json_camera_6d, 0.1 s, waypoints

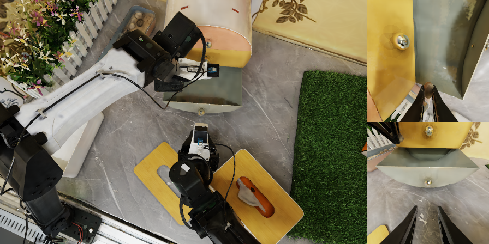R 44 38 705, 9 -74 66, 100 7 -5, 40. L -22 -127 677, 14 -8 99, -3 100 8, 13. Camera 742, -1 -29 -96
{"right": {"position": [0.044, 0.038, 0.705], "rotation": [0.012, -0.665, -0.747, 0.996, 0.073, -0.049], "gripper": 0.040}, "left": {"position": [-0.022, -0.127, 0.677], "rotation": [0.990, 0.037, -0.137, -0.026, 0.996, 0.083], "gripper": 0.013}}

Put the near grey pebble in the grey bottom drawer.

{"right": {"position": [0.044, 0.038, 0.705], "rotation": [0.014, -0.669, -0.743, 0.997, 0.068, -0.043], "gripper": 0.040}, "left": {"position": [-0.015, -0.126, 0.673], "rotation": [0.988, 0.030, -0.153, -0.015, 0.995, 0.098], "gripper": 0.009}}
